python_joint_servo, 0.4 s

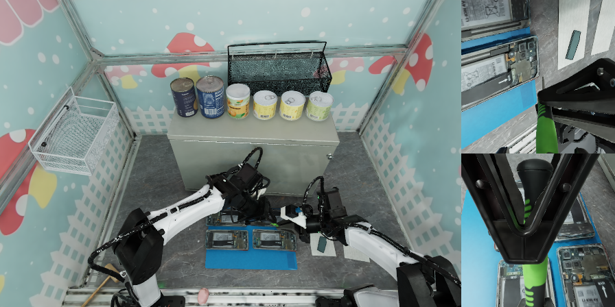R joints 14 76 33 -13 -55 -51, 231 -107 113, 12 86 -49, 99 -14 0, 10. L joints -47 103 82 -43 31 -44, 232 -60 152, -13 -64 -76, -10 -76 65, 39. Camera -91 35 908, 62 3 -78, 2 -100 -3
right.servo_j([0.250, 1.319, 0.571, -0.226, -0.958, -0.884])
right.gripper.move(0.010)
left.servo_j([-0.821, 1.790, 1.428, -0.758, 0.550, -0.772])
left.gripper.move(0.039)

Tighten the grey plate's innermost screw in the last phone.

right.gripper.move(0.000)
left.servo_j([-0.849, 1.817, 1.412, -0.672, 0.511, -0.800])
left.gripper.move(0.040)
